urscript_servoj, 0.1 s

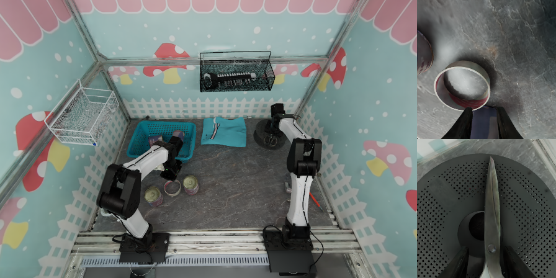R joints -1 133 114 -43 12 23, 562 -357 84, 44 -23 -87, -48 -88 -1, 37. L joints -20 97 66 -58 0 -90, 277 205 71, 0 0 -100, 94 -33 0, 30. Camera -118 42 881, 62 -1 -79, -1 -100 1
servoj([-0.0186, 2.3262, 1.9851, -0.7438, 0.2079, 0.4077]) # right
rq_move(154) # right
servoj([-0.3450, 1.6901, 1.1443, -1.0175, 0.0015, -1.5650]) # left
rq_move(174) # left

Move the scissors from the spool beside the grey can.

servoj([-0.0283, 2.3448, 2.0001, -0.7405, 0.2067, 0.4066]) # right
rq_move(152) # right
servoj([-0.3442, 1.6671, 1.1651, -1.0326, 0.0012, -1.5643]) # left
rq_move(173) # left
